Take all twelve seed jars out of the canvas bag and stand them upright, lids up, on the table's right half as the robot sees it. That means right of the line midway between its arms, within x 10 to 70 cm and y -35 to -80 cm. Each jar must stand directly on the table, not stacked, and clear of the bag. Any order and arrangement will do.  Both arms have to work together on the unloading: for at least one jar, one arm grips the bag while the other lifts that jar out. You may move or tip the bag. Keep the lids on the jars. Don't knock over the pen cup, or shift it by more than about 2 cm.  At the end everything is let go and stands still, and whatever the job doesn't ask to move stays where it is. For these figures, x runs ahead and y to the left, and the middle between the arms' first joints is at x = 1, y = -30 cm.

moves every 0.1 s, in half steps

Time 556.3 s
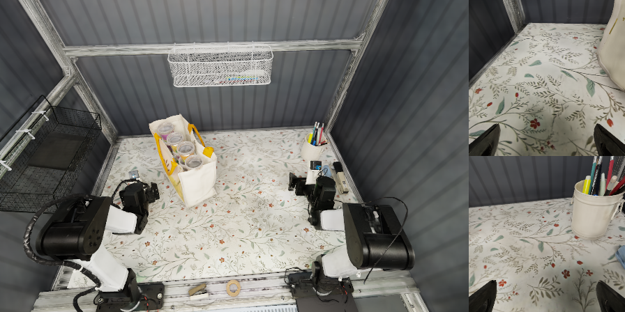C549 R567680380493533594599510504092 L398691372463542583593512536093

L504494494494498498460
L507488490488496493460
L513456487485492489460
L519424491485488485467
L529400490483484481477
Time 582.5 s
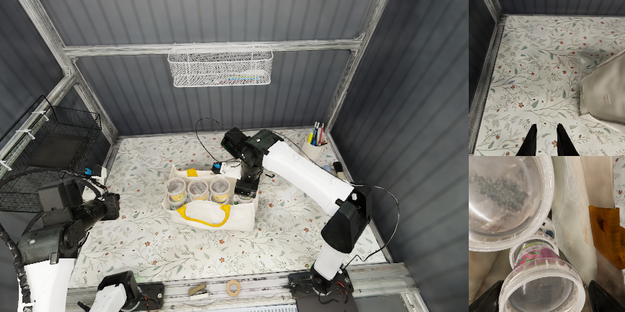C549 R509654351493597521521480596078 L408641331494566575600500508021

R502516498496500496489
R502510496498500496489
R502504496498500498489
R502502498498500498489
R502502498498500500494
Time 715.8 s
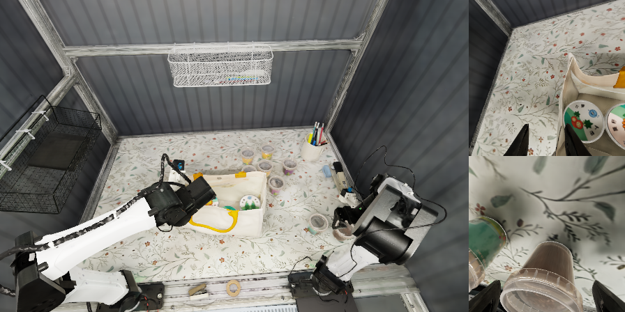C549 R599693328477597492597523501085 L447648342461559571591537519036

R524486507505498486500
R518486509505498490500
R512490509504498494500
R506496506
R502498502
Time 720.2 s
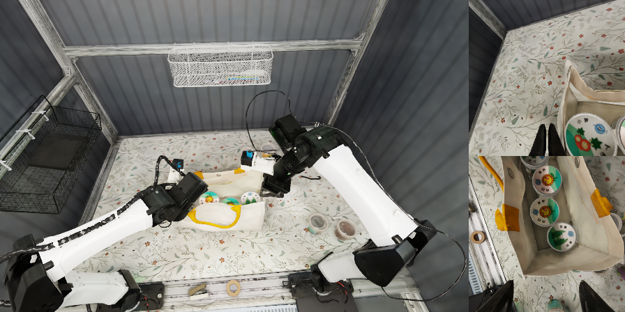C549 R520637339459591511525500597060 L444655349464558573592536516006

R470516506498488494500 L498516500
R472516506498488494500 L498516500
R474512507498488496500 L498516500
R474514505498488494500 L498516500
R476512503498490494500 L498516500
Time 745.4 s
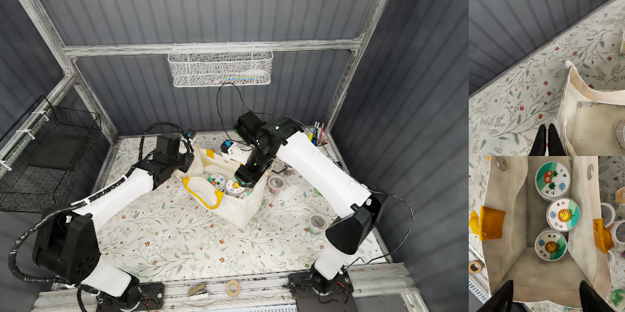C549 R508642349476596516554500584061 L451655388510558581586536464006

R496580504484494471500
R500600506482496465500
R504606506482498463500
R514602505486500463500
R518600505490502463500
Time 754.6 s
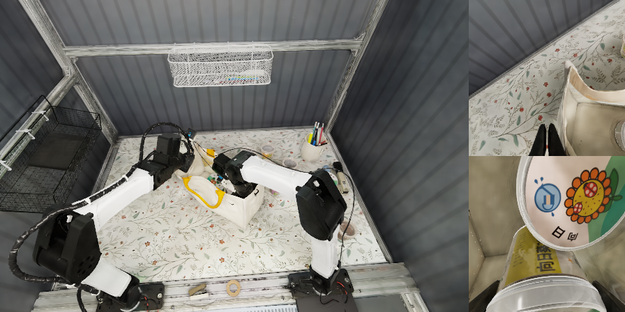C549 R513680353521596519550473582082 L451655388509557582587536465006

R507402514520496497500 L498504498
R503398510518496501500 L498504498
R500400506514494505500 L498504498
R494398502509494513500 L500504498
R486396497507492520500 L500504496
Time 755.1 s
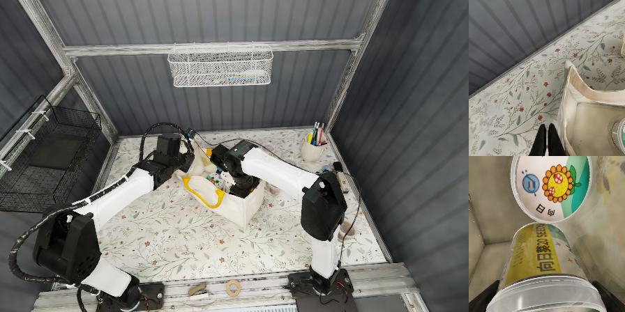C549 R512669355521595521550471581082 L451655388509557582587536465006

R484402495505492526500 L500504496
R486410495502492528500 L500502498
R488418491500490528500 L500504498
R491422489500490530500 L500504496
R493418488506490528500 L500502498
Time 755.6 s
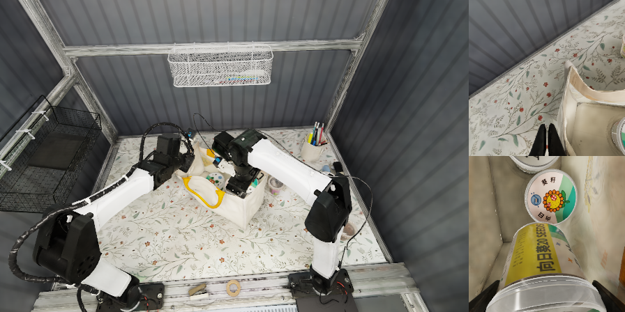C549 R509659354507598519551480584082 L451655388510557582587536465006

R493412490510490531500 L500502498
R488400491516490533500
R486392493520490537500
R491382489524490537500 L498502498
R495372490526490539500
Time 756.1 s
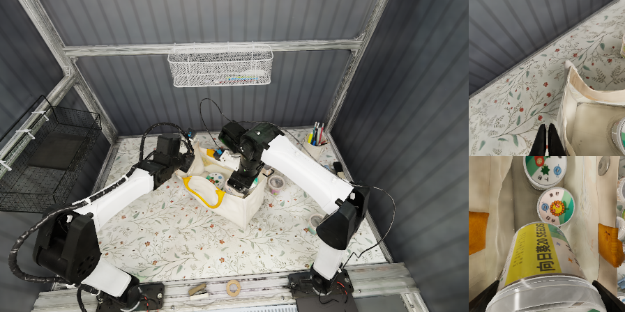C549 R507648351493597522551485585082 L451655388510557582587536465006

R496390494524492533500
R506390504528494532500 L500502498
R515392511531496528500 L500502498
R517392517533496528500
R530392532535498524500
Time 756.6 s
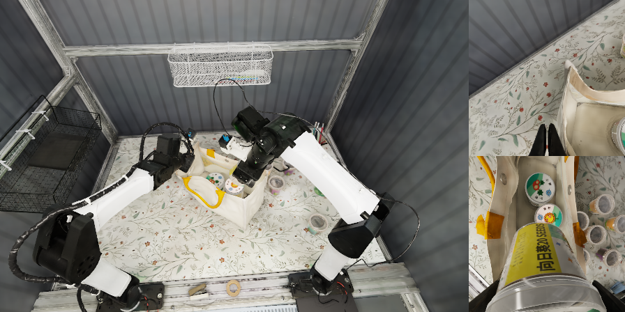C549 R509633351479593531552484584082 L451655388510557582587536465006

R542400542535500518500
R553416557534504510500
R559432561532504504500
R561450559528504498500
R563460561524504493500
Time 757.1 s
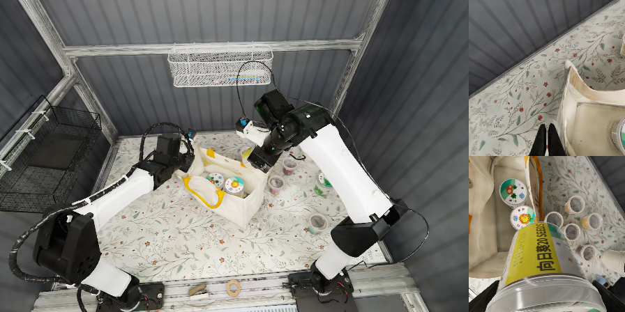C549 R520625360478589541557478579082 L451655388510557582587536465006

R563474559521502491500
R565488562517502487500
R563508557509502484500
R559522551505502480500
R558534543499500480500 L505492490502500502496
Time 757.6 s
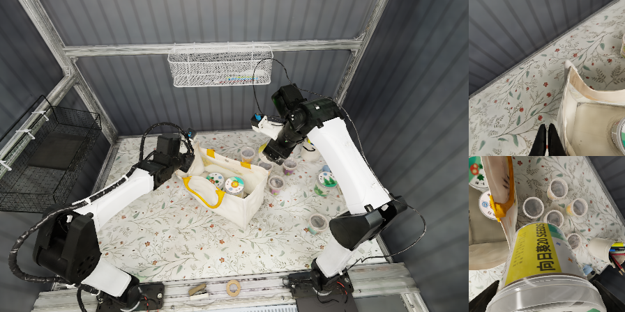C549 R534629369489591540559473577082 L451655388510557582587536465006

R558540539497498478500 L509482482506500506496
R560544535495498478500 L511470477512500509496
R560546533493498478500 L516458469516500509496
R560548531493498478500 L522446467519504511496
R560548531493498478500 L526436469523506513496
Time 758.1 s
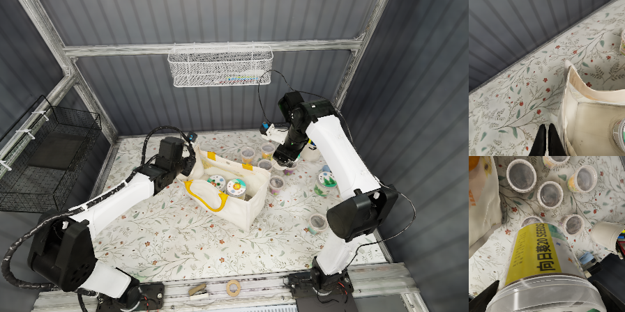C549 R545642372501596528557476579082 L452655384506557582587537468006

R559550529491498477500 L525424473527508515496
R558550533491496477500 L525416475529508516496
R556554533491496479500 L523410477533508516496
R558556531491496477500 L521404477535508516495
R556556531491496479500 L521402477535508516495
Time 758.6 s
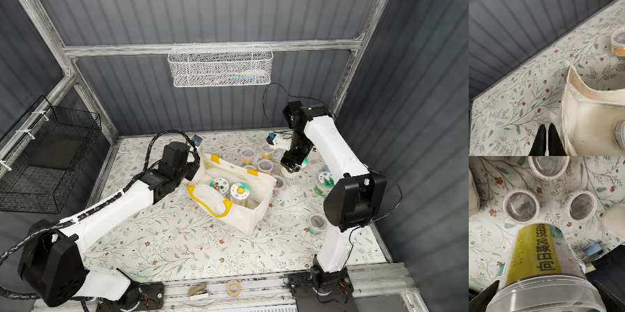C549 R555654375511598515555482581082 L456650378505553585585542469006

R556556531491496479500 L521402479537508516495
R554560531491496479500 L523402479537508516495
R553562529491496479500 L521404477537508518495
R547566529493496482500 L523404477535508518495
R541568526495496484500 L521406477535506518495
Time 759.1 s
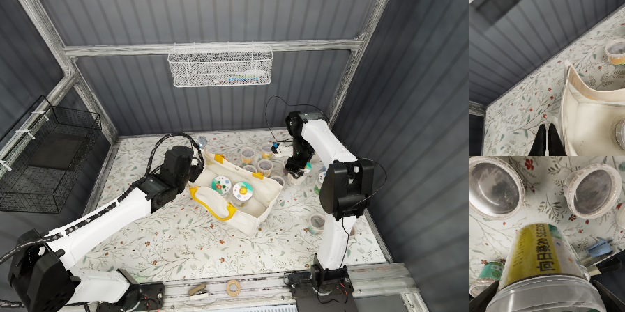C549 R564671378521598502554487583083 L461641372504543590582550472006

R533562526501496486500 L519410477533506516495
R525556527505496490500 L517412477533506516495
R519530527508496492500 L509424484527506513495
R514522529512496493500 L502434492523504511495
R512520529512496495500 L498442498522504509495
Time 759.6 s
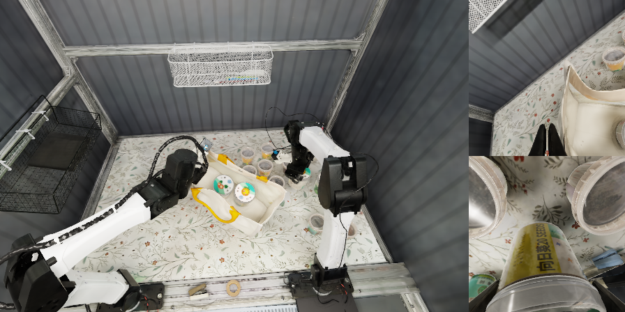C549 R566681380523597500553487584083 L464637369505537593579555474006

R511514521510496495500 L496444500522502509495
R511512519508498494500 L496444500520502509495
R511514517508498494500 L498444500520502509495
R511516513506498494500 L496446500520502509495
R513518511504498494500 L492452502518500507495
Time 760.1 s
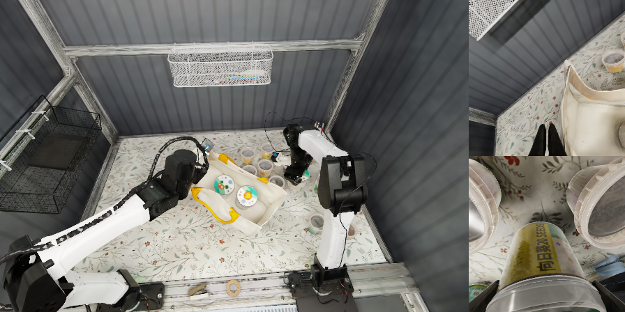C549 R566685380523597502553486583083 L465635369506535594578557474006

R513508513504498494500 L492462504514500505495
R513506511504498494500 L494474506510498501495
R512506507502498494500 L498484506
R512510501500496494500 L500492504
R514510497498496492500 L500496504
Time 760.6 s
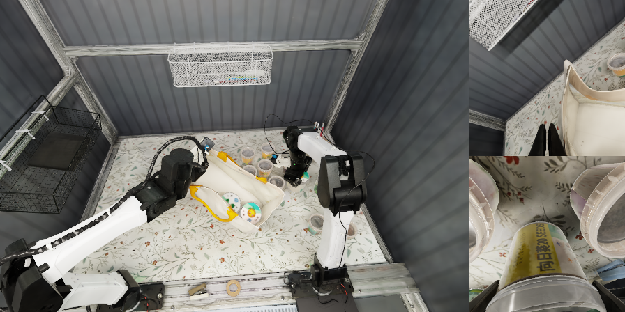C549 R566688380523597500553487583083 L465630368506530595575562476006

R512506501500496494500 L500496504
R512500505502496494500 L500498502
R512496509504496494514
R512496509502498494509
R512494509502498494506
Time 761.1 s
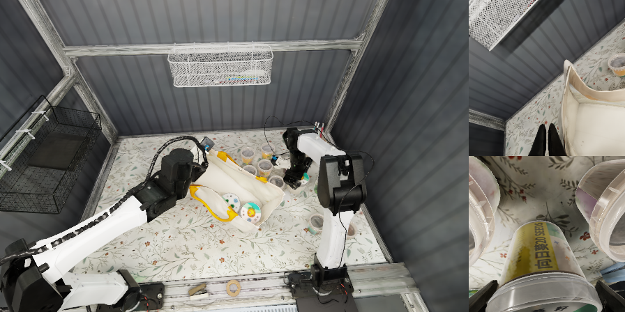C549 R567689379524597500553487584090 L464630368505529595575562477006

R512494507502498494500
R510494507502498494500
R508496506
R504496506
R502496506
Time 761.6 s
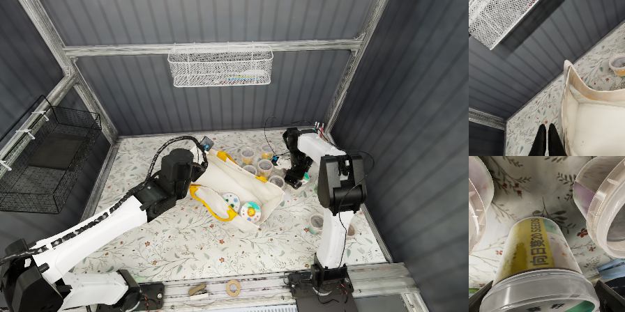C549 R568689379526596500552486584090 L464630369505529596575562477006

R502498506
R500498506 L504498502
R500498504 L504498502
L504498502
L504498502
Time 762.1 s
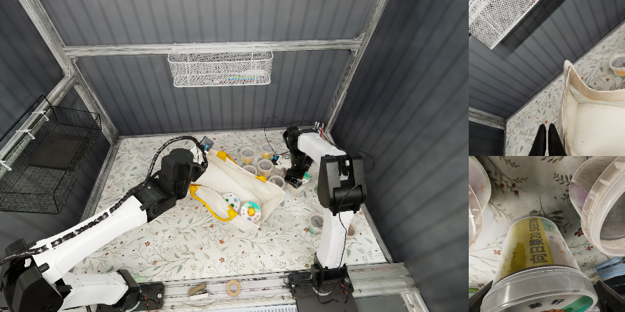C549 R568688380527596501552485584090 L464630369505529596576561478006

L504498502
L504498500
L504498500
L504498500
L504498500
L504498500
L504498500
hold
R494486498 L500510508494502498496
R490470493498500502500 L495522516490502495496
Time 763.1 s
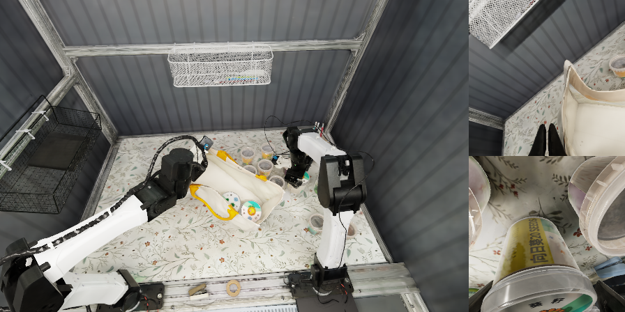C549 R568688380527596501552485584090 L464630369505529595576560478006

R481446489500500504500 L489536527484502493496
R473430479500498508500 L486546531480502493496
R464422460501498516494 L484552533476502493496
R453412445505498524494 L484556531474502493496
R459426452507498522489 L491542518480502497496
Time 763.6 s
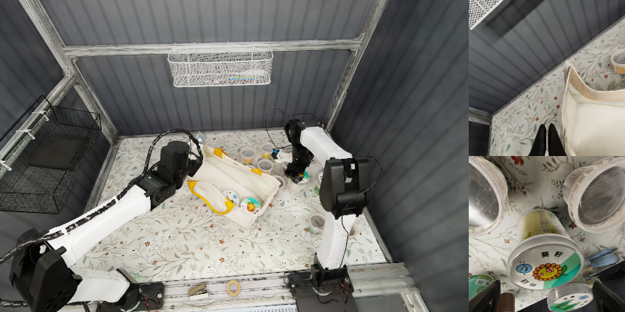C549 R565677379522598505552484584084 L459638377506539592581552473006

R455426447507498524489 L493538514482502497496
R453434441505498526489 L495538512482504499496
R447434435502498528489 L493540516482504499496
R444426429504498530489 L491544518480504497496
R440426429506498532491 L491542516480502497496
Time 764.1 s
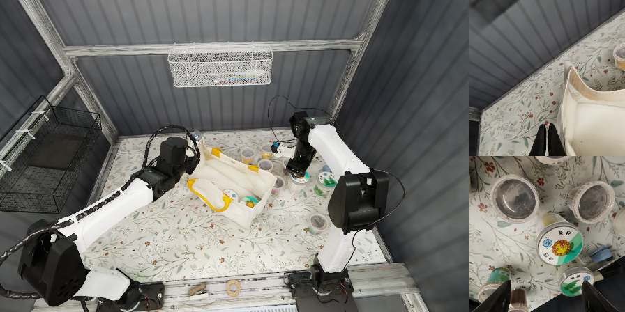C549 R559663373508599513553485583063 L457644382507546589584546470006

R442432431504498530495 L493540514482502499496
R440436433504498530500 L493536512482502499496
R436436432502498530500 L493534510484504499496
R441444441503500526500 L494528506486504499496
R437440443505500526500 L494526504488504499496
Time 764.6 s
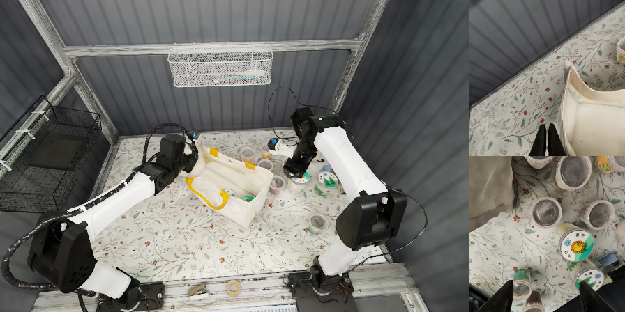C549 R550652365494598518554488583060 L455650386508552585585541467006

R433434444506500528500 L494524504488504499496
R446446453507500524500 L498518500490504501496
R442446453507500522500 L498516500492504502496
R436450453505502522500 L498516498492504502496
R418452452503500522500 L496518500492504500496
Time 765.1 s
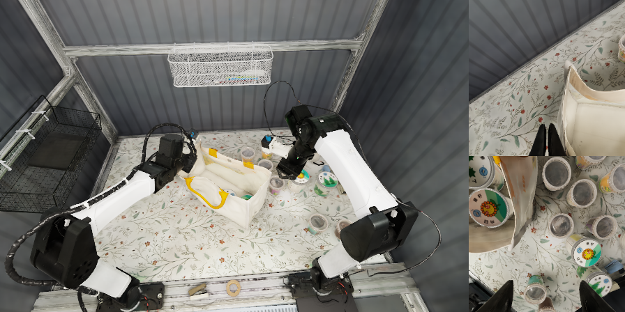C549 R540644359484596522554490583060 L453653387509554583586538466006

R410454451503502522500 L496520500492504500496
R410464453499502518500 L496520500492504500496
R410472457497504516500 L496520500492504500496
R418482464495504514500 L498516498494504502496
R425496472491506510500 L500512496494504502496
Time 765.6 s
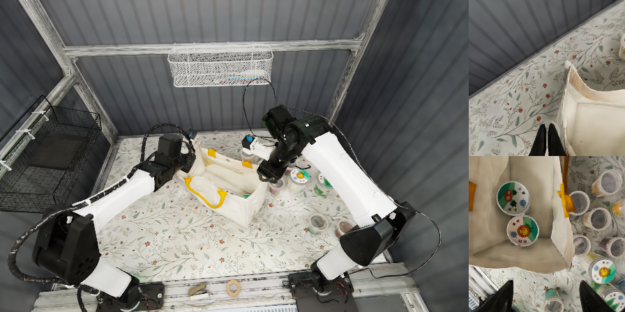C549 R523639353476594522553493585060 L452655388509556582587535466006

R453504481492506506500 L500512496494504502496
R461504486492506504500 L500512496494504502496
R465500486494504504500 L500512496494504502496
R469496486 L500512496494504504496
R471500484 L498512496496504504496
